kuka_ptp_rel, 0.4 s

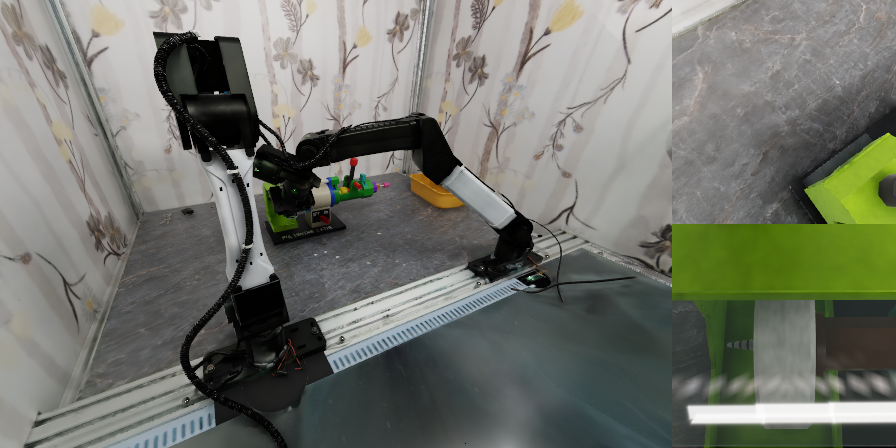R joints 64 143 134 -57 40 56, 339 162 109, 71 0 -70, 0 -100 0, 37. L joints 6 100 99 -54 32 29, 444 262 259, 54 -45 -71, -59 -80 7, 35. Camera -328 326 430, 80 -37 -48, -42 -91 0

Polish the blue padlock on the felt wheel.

R: PTP_REL {A1 0.00, A2 0.00, A3 0.02, A4 -0.02, A5 -0.15, A6 0.00}
R: GRIP(0.0)
L: GRIP(36.1)
